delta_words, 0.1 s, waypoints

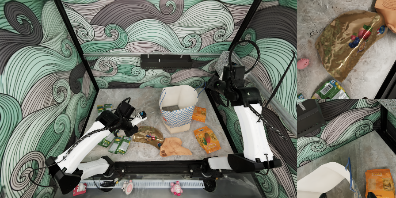R 357 437 499, 13 50 86, 91 29 -31, 43. L -75 654 333, 37 89 26, 51 3 -86, 30. Camera 887, 0 76 65, 100 0 0

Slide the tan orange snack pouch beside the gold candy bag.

R up 3 away 3 tipaway 0 open 1 L right 0 tipaway 0 close 1
